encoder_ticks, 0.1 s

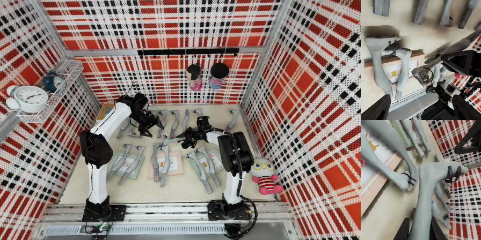R joints 15 109 62 -6 -58 -108, 370 -65 101, 11 90 -43, 55 31 78, 28. L joints -21 123 120 -82 36 -33, 369 58 180, -14 -57 -81, 23 -82 53, 79. Camera -128 -83 876, 64 1 -77, -1 -100 -2
2213,3284,2749,1977,1390,814,28,1814,3449,3418,1112,2454,1670,79

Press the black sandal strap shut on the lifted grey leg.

2213,3284,2749,1977,1390,814,7,1812,3453,3415,1120,2457,1667,80
